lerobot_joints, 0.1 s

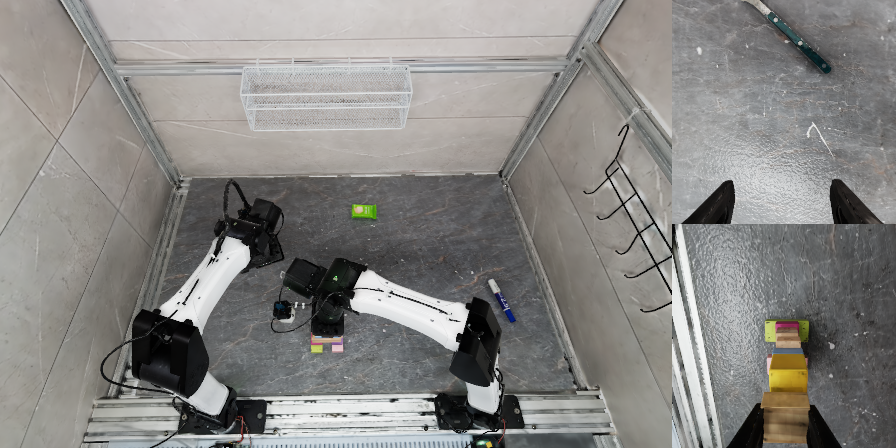R joints 63 113 104 -74 -4 -26, 175 63 147, -1 15 -99, 100 -1 -1, 29. L joints -18 93 79 -60 -12 -37, 349 228 149, 31 12 -94, 35 -94 -1, 61. Camera -86 39 964, 55 -1 -83, -2 -100 0
{"right_j1.pos": 63.3, "right_j2.pos": 112.6, "right_j3.pos": 104.0, "right_j4.pos": -73.8, "right_j5.pos": -3.9, "right_j6.pos": -26.4, "right_grip.pos": 31, "left_j1.pos": -18.3, "left_j2.pos": 93.3, "left_j3.pos": 78.9, "left_j4.pos": -60.2, "left_j5.pos": -12.4, "left_j6.pos": -36.6, "left_grip.pos": 65}

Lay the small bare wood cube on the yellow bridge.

{"right_j1.pos": 62.9, "right_j2.pos": 112.1, "right_j3.pos": 102.9, "right_j4.pos": -73.0, "right_j5.pos": -4.1, "right_j6.pos": -26.8, "right_grip.pos": 8, "left_j1.pos": -18.3, "left_j2.pos": 93.3, "left_j3.pos": 78.9, "left_j4.pos": -60.2, "left_j5.pos": -12.4, "left_j6.pos": -36.6, "left_grip.pos": 65}
